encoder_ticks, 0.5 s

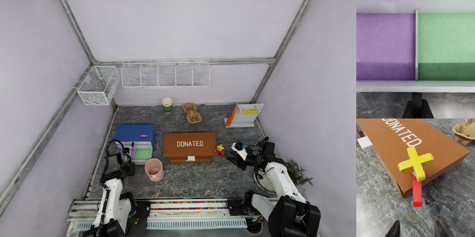R joints -19 60 31 -39 -55 -63, 230 -236 125, 47 71 -53, 83 -56 0, 37. L joints 17 46 19 -31 9 15, 211 338 47, 54 0 -84, 0 -100 0, 9. Camera -115 52 888, 63 0 -77, -1 -100 -1
1836,2726,2404,1599,1420,1326,37,2247,2573,2263,1700,2147,2218,9

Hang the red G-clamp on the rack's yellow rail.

1826,2720,2392,1621,1384,1310,36,2245,2577,2263,1691,2145,2222,3
